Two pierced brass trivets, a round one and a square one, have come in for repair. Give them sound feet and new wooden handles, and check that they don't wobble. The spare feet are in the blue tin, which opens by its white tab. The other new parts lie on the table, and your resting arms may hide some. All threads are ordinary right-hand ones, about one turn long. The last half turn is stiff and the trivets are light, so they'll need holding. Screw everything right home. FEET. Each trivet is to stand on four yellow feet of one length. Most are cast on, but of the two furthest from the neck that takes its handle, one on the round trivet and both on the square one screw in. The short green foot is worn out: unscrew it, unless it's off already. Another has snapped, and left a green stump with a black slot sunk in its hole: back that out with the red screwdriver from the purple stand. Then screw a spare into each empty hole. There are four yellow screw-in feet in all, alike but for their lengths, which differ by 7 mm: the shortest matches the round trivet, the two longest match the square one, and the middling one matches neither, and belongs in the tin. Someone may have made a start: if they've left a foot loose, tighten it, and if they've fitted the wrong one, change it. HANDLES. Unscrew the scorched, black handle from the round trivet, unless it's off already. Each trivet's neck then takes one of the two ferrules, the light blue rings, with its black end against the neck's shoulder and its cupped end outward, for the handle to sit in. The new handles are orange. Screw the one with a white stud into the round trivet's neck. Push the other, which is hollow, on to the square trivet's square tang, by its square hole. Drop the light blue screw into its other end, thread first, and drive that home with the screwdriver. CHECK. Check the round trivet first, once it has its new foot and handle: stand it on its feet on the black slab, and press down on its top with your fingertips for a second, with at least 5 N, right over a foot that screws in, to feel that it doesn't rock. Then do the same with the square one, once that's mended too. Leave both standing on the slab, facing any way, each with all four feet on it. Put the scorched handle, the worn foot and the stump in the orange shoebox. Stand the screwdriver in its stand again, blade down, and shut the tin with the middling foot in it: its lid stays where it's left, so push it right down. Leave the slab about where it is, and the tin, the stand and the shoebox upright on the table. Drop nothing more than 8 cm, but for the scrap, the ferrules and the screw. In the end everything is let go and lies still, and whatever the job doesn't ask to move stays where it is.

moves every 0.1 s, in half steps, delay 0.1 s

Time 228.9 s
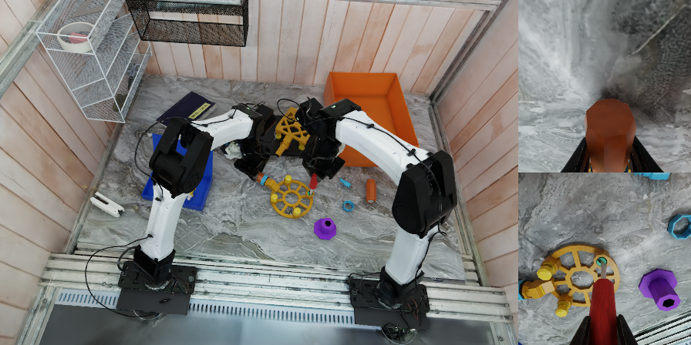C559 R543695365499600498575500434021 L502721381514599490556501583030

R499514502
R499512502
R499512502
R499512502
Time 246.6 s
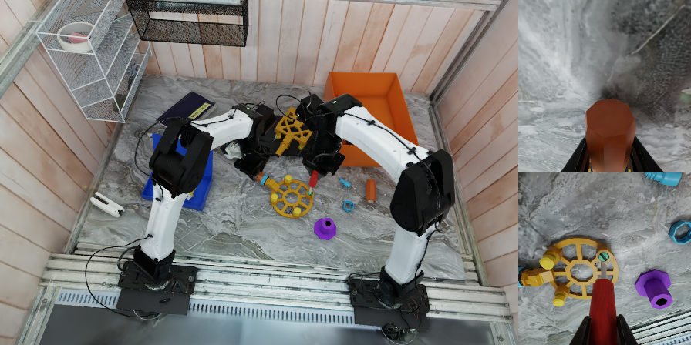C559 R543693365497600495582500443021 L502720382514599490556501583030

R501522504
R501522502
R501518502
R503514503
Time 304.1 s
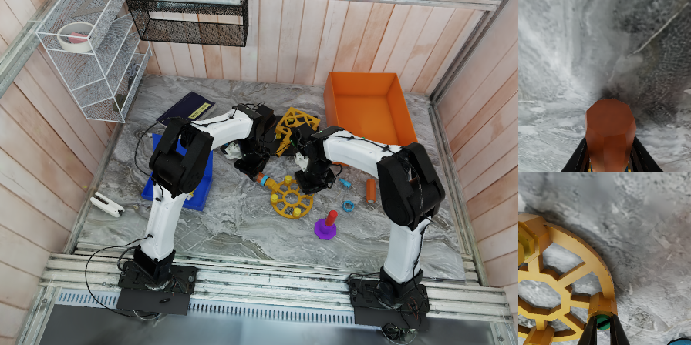C559 R543718365501600498593500536013 L502721381514598490556501583030

hold
R500498500500452500500
R500496500500404500500
R500494500500364500500
R499494502500342500500
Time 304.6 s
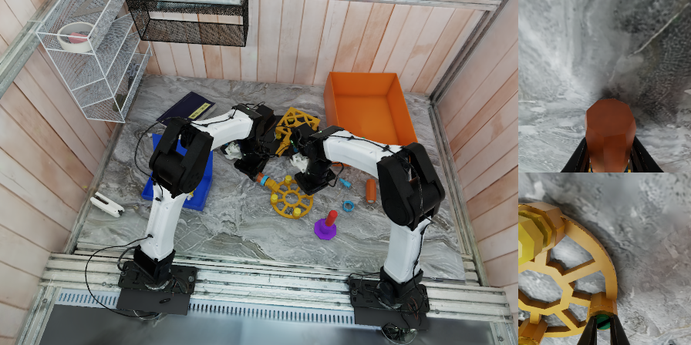C559 R543718365501600498577500563013 L502721381514598490556501583030

R499492502500332500500
R499490502500326500500
R499488502500324500500
R499486504500322500500
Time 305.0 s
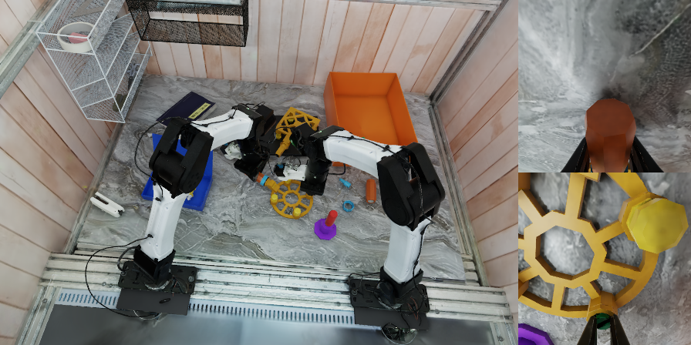C559 R543718365501600498509502600013 L502721381514598489556501583030

R501478504502346501500
R501470504502370501500
R499462504502390501500
R499456504502398501500
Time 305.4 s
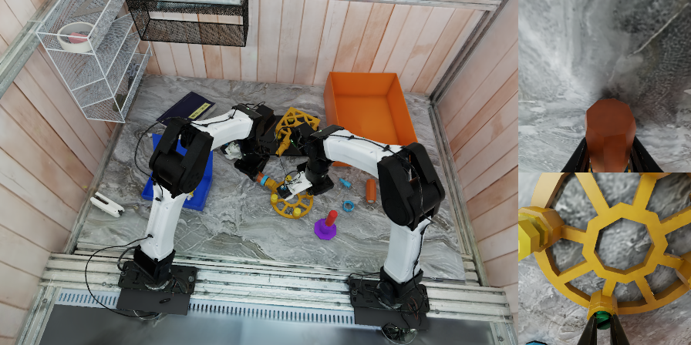C559 R543717365501600498445502583013 L502721381514598490556501583030

R499460502502428501500
R502468501502454501500
R503474497502476501500
R503474497500486500500
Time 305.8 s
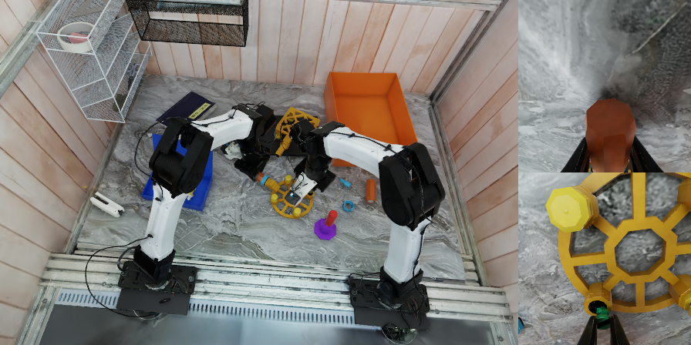C559 R543715366501600498424502565013 L502721381514598490556500583030

R503474497500492500500
R503474497
R503478497
R503484497
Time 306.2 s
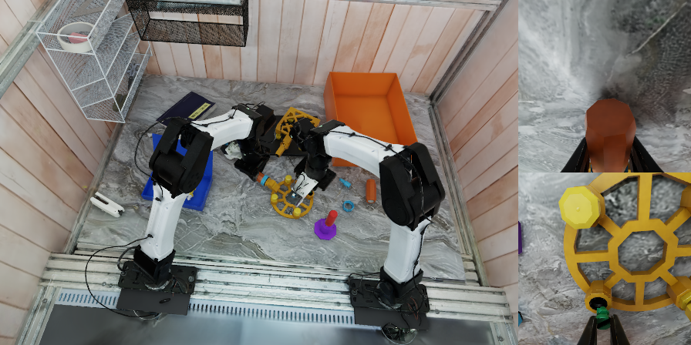C559 R543714365501600498422503562013 L502721381514598490556500583030

R501486498
R499492502
hold
hold
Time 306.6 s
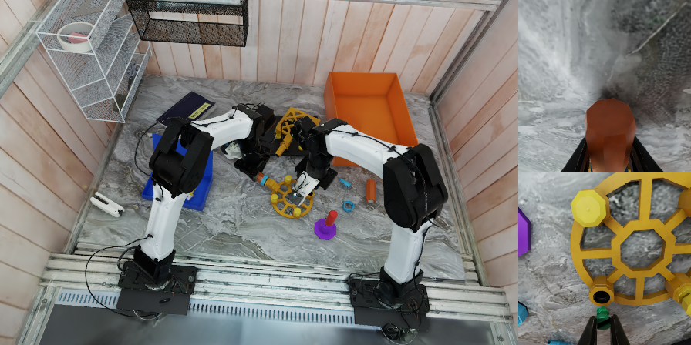C559 R543712365501600498422502562013 L502721381514598490556500583030

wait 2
R500482500 L500500500499500502519
R500464500 L500500500499500502519
R507442510504520501500 L500490500499500502517
R513428519507540504500 L500480500
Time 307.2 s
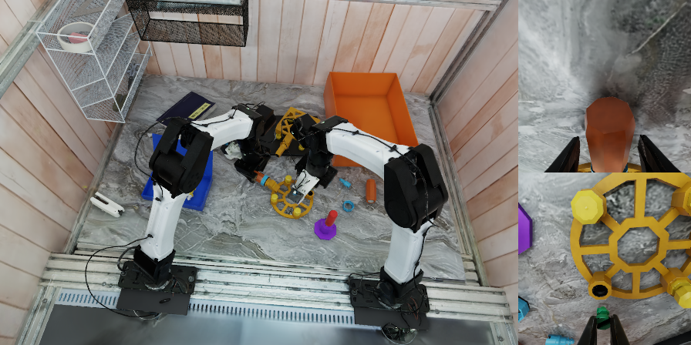C559 R543708366500600499422501563013 L502720382514598490556500583047

R525418528508570507500 L498462499
R537412538510592509500 L497448495
R543418544509604511500 L492420491506510495500
R545424547507606512500 L489398488513520491500
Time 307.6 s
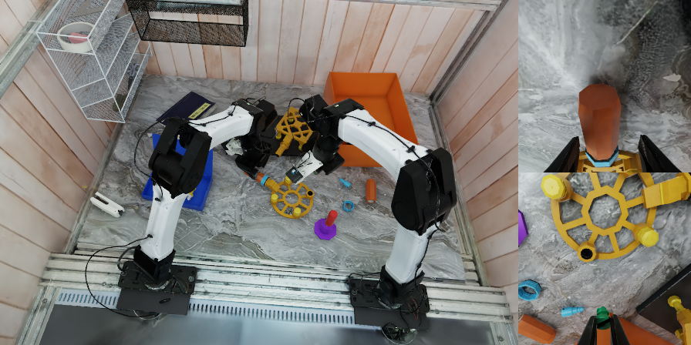C559 R546694373496600508450492586013 L503714383516598492557498582047

R545440551506604514500 L476412483522530488495
R547452560506602516500 L468438480526536489495
R549472567505602518500 L447478474534544491493
R551488575503602520500 L435500481546552493500
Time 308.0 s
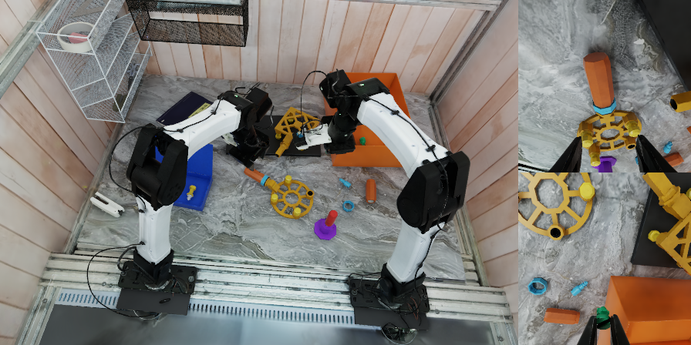C559 R554681383494598518498482598013 L500700379523597503568482571042

R552510586502604521500 L420506487563560500494
R554524593503606526500 L417498499579566502500
R554528601506610529500 L420492510590572514494
R553524611511612533500 L418490516595572524500
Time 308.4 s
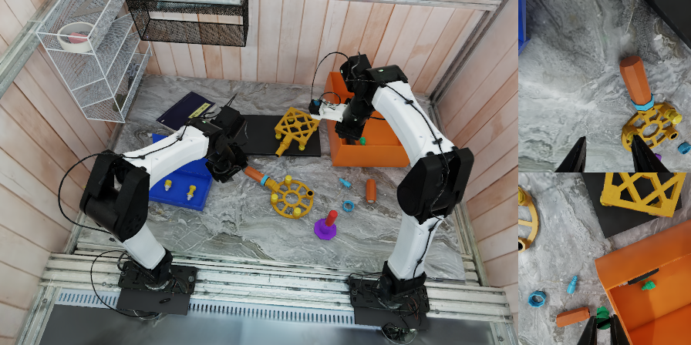C559 R565680394495598521548484586013 L484701370528593522585465540035

R550524619516612536500 L420490518594568540494
R550528621518612537500 L416490517593564552500
R544538613518606537500 L410488515586556563500
R539546607518598537500 L401486510580548569500
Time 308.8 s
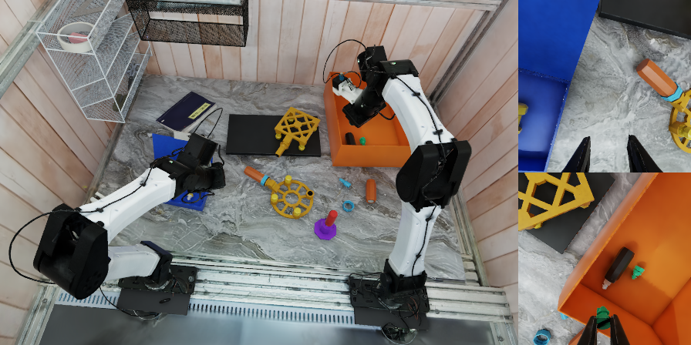C559 R574682408497595530588488547013 L471702366524582552597474496029

R528560590518580532500 L377488499557532554500
R519570577517564526500 L356490485535518535500
R508588557513542519500 L366504481519510522500
R500606544509524513500 L399528466504516514500
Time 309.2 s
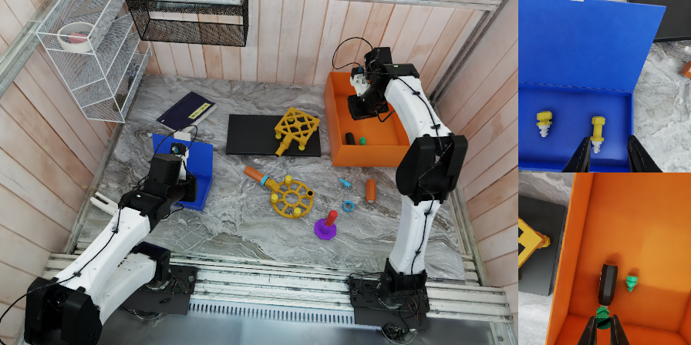C559 R578690416498593536599497515013 L446697365509569572599497490029

R499594537508514509500 L453550469495526509500
R499576537511508505500 L485558475493526504500
R499550537511506505500 L507542490498524501500
R499536533509506505500 L511528497500520500500
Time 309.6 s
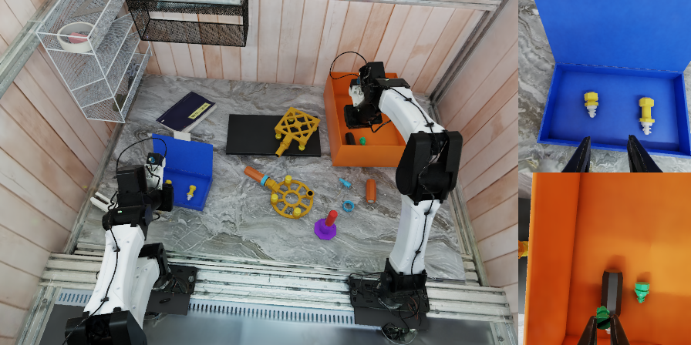C559 R578700417498593536599498511013 L438705360511572568599500484029

R499528531509504505520 L507512506504512499500
R499528525505504504520 L503506509506508500500
R500530523503504503512 L505504510504506499500
R499532518 L503502511504504499500
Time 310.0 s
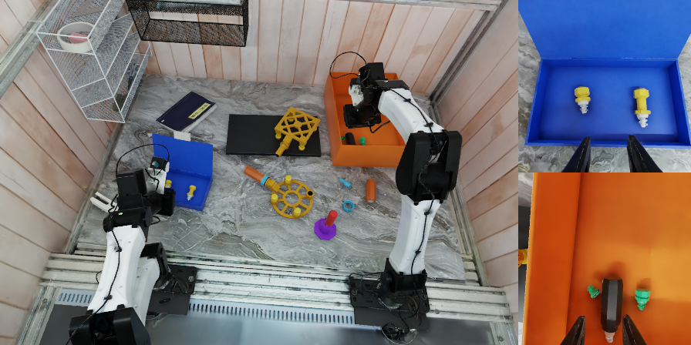C559 R578700419497592538600499510032 L438707359514572568598500480029

R499528516 L501500511
R501518511 L501502511
R500506506 L500502508
L500502506
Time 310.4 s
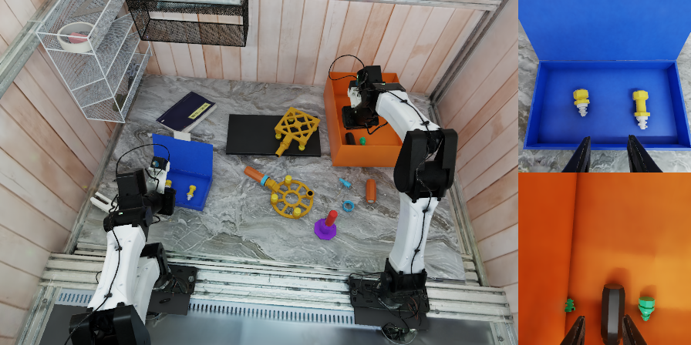C559 R578703420497592539600500508032 L439707360515571569598500479029

hold
hold
hold
hold
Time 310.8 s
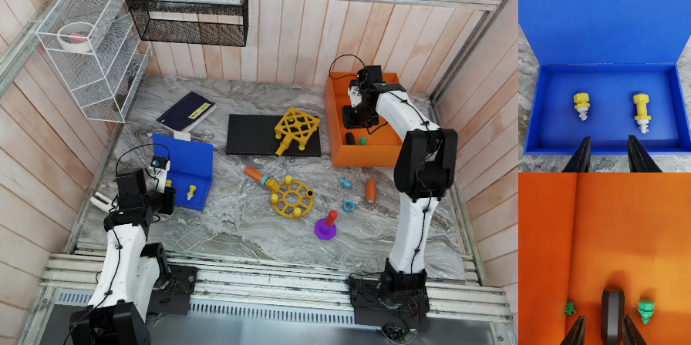C559 R578703421497592539600500508032 L439707361515570569598500479029

hold
L491510510489494501500
L483518524478486504500
L469528543465476506500
L457520567462468510500
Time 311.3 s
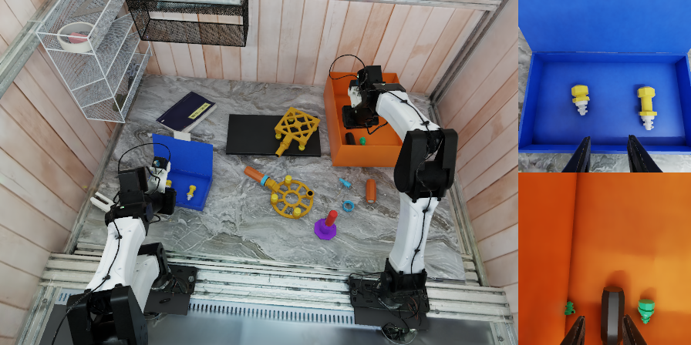C559 R578703421497592539600500508032 L437713361513580558598497482029

L457516567476470510500
L465520556489476509500
L477522535500484506500
L485524529503490505500
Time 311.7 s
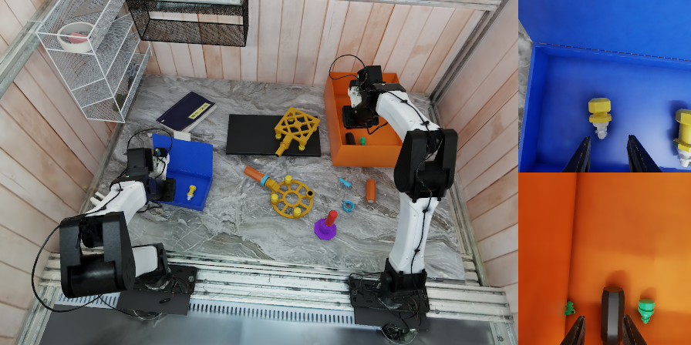C559 R578703421497592539600500508032 L433719368505588547600498492029

L491518524505492504500
L493518517505494504500
L495510509503494503500
L496504505501494502500
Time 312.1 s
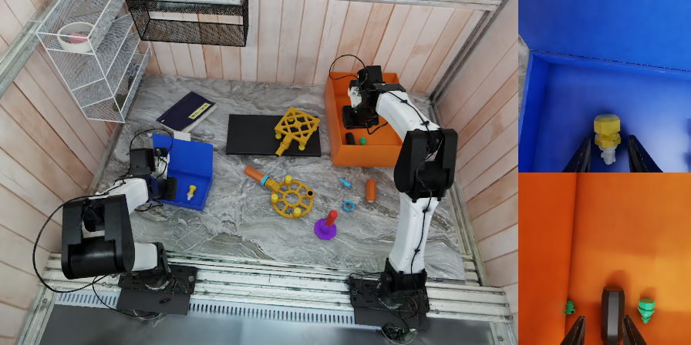C559 R578703421497592539600500508032 L432722371504587549600499493029

hold
L499504498
L497504497498496501495
L497504497498496501495
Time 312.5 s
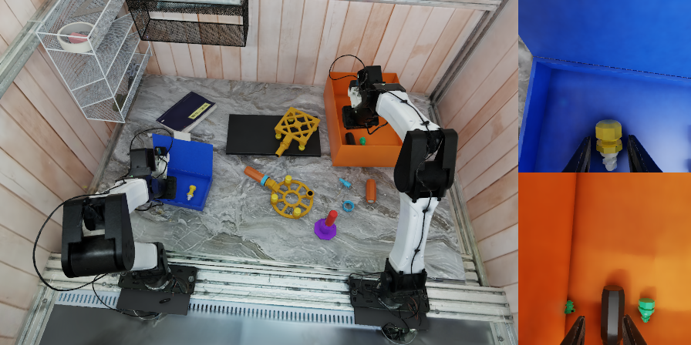C559 R578703420497592539600500508032 L432722372504587550600499494027

L497504495498496501490
L499504496498498501490
L499502498498498499490
L499502498498500499491
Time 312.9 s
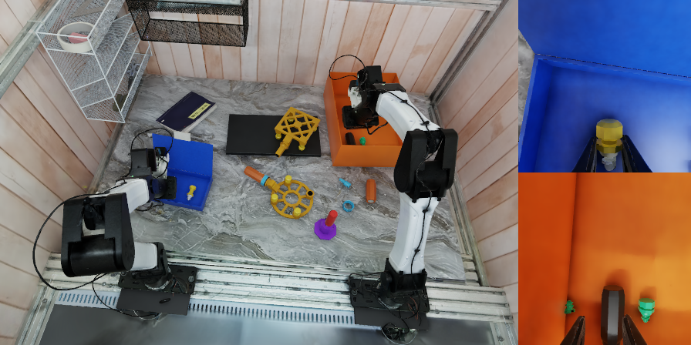C559 R578703420497592539600500508032 L432722372503587549600500495019

L501502498498500499495
L501502498498500499495
L501502498498500499495
L501502498498500499505
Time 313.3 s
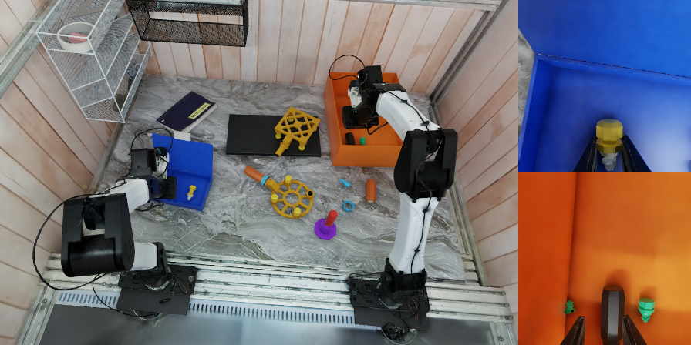C559 R578703420497592539600500508032 L432722372503587549600500495018

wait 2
L499482496
L500464494
L507436490
L512408493
R500480500 L538406497515512498500
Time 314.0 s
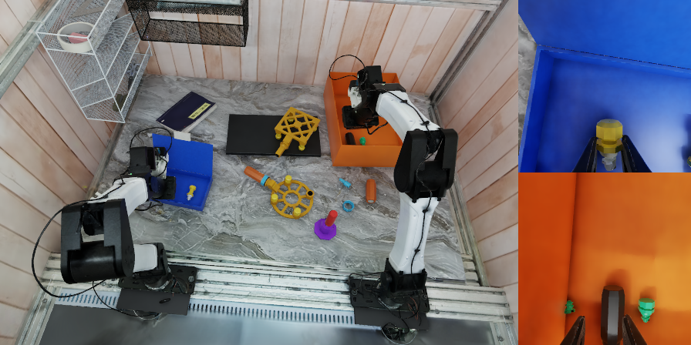C559 R578703420497592539600500508032 L433716370503588547600499495018

R500462500 L562422493521524494500
R498426499 L603446484526538489500
R493392502 L629456486532546484500
R478396483498496508500 L656462486537556480500
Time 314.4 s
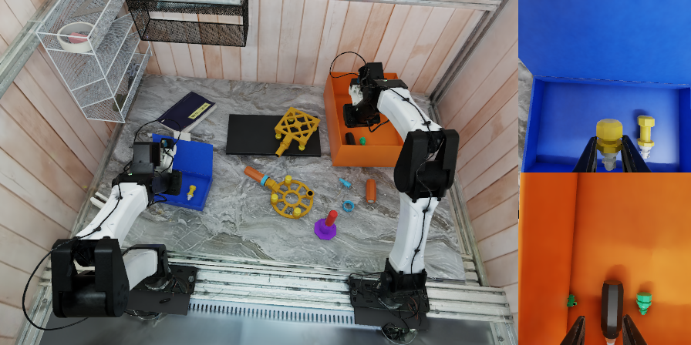C559 R578696421497592539600500508032 L446707368514582556597499478018

R466420459489490516500 L666452497543558473500
R436454419474482526500 L671442508549560469500
R410462394466476536500 L675432514552560463500
R383456374464470546500 L678426517554562459500
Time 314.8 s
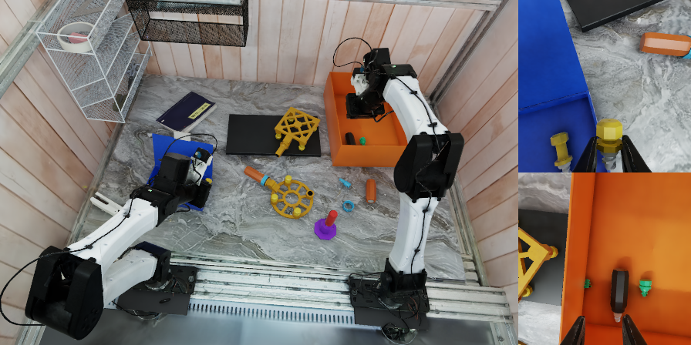C559 R573690414487595528599510512032 L472705364542571557584494446018

R367442363464468552500 L683422514553564455500
R360440352463466556505 L683414514551564453500
R360446344460466559505 L685404511553568449500
R362454345457466560500 L666398509552562451500
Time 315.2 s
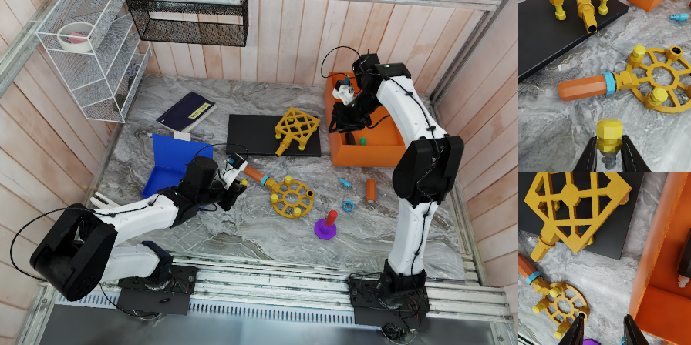C559 R554685394462592506591536522036 L498706363568557546561490422018

R365454348457466560500 L650386513552556451500
R373458365463468556500 L617384514549544454500
R382460378468472553500 L587396509540534462500
R411470411480480540500 L553414505531522472500
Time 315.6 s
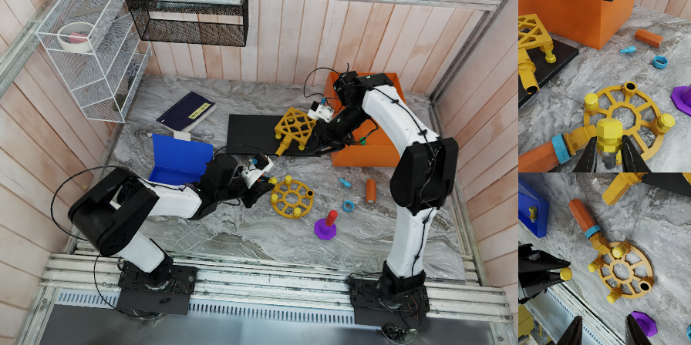C559 R535685374442579480576561523036 L515700364585539536542492409018

R435476443490488528500 L533430501525516478500
R456480472501496519500 L522442502522510483500
R463484485506498514500 L518450503519508487500
R474480490507500512500 L516454503518508489500
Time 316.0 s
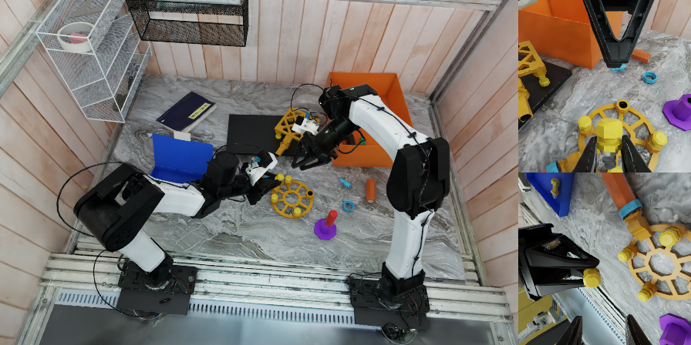C559 R528687367438573472570568522036 L517696364588534534538494408018

R481474494507500512500 L516456503518508489500
R487470496505500510500 L513462504515506490500
R489470495505500510500 L510470503510504493500
R489470495503500509500 L506484502506502495500
